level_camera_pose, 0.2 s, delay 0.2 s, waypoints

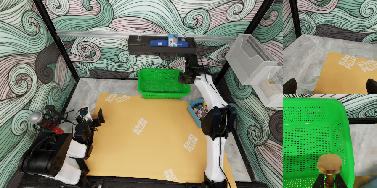R 287 626 634, 9 78 62, 99 -5 -9, 17. L -283 694 427, -10 12 99, 99 -8 11, 94. Camera 814, 1 78 63, 100 -1 0
R572656408509578562599495491017 L429674357490512599599492511094

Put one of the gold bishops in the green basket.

R564669421510576564599494491000
